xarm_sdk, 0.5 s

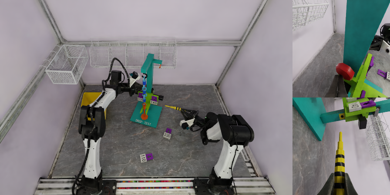R 416 -201 98, 70 71 -8, 18 -7 98, 17. L 523 68 216, 24 -93 -26, -97 -25 1, 0. Camera -102 56 877, 63 -1 -77, -1 -100 1
right.set_servo_cartesian([415.6, -200.8, 97.9, 94.5, -10.2, 135.0])
right.set_gripper_position(158)
left.set_servo_cartesian([522.8, 67.9, 216.5, 177.9, -74.6, -73.6])
left.set_gripper_position(0)

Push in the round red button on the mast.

right.set_servo_cartesian([415.4, -200.7, 97.6, 94.5, -10.2, 135.0])
right.set_gripper_position(34)
left.set_servo_cartesian([512.1, 49.6, 229.6, 181.6, -75.1, -77.4])
